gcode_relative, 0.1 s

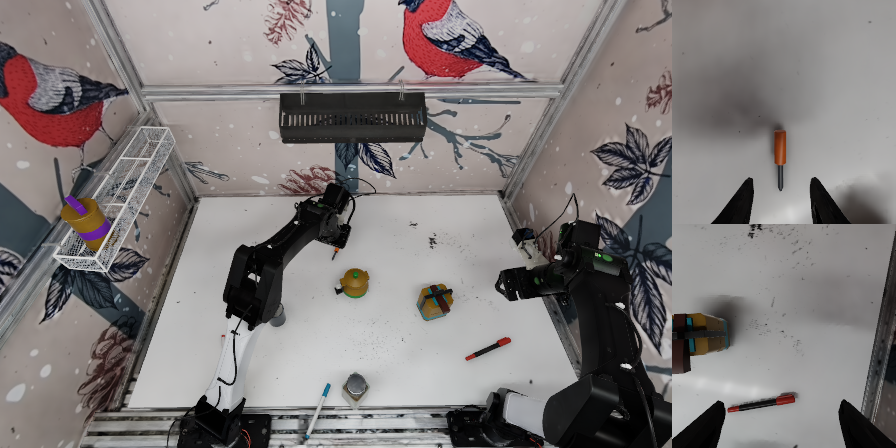R 266 -375 189, 40 8 -91, 17 -99 -1, 80. L 493 48 75, 38 -17 -91, -39 -92 1, 40. Camera -119 49 883, 64 0 -77, -1 -100 -1

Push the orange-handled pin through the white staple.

T1 G91 G1 X0.0 Y0.0 Z0.0 A0.0 B0.0 C0.0 S80.4
T2 G91 G1 X-0.2 Y0.1 Z-0.8 A0.1 B0.0 C-0.1 S39.7
